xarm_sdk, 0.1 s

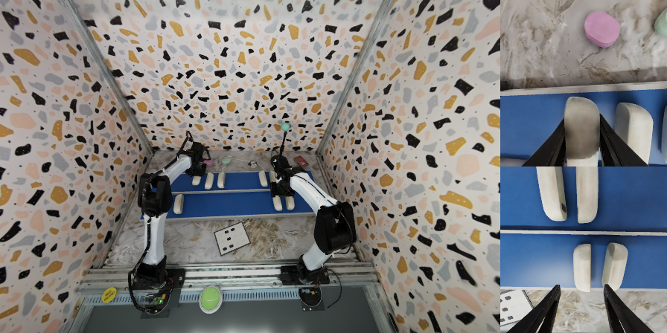R 333 -224 123, 26 1 -97, 4 -100 0, 59. L 508 219 71, 35 11 -93, -3 -99 -13, 36. Camera -139 -40 873, 66 -4 -75, -3 -100 3
right.set_servo_cartesian([333.5, -223.6, 123.5, 179.9, -15.1, 2.3])
right.set_gripper_position(537)
left.set_servo_cartesian([508.0, 218.8, 70.6, -172.3, -20.0, -4.4])
left.set_gripper_position(327)

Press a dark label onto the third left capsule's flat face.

right.set_gripper_position(540)
left.set_servo_cartesian([490.2, 223.6, 46.2, -171.7, -13.8, -4.7])
left.set_gripper_position(173)
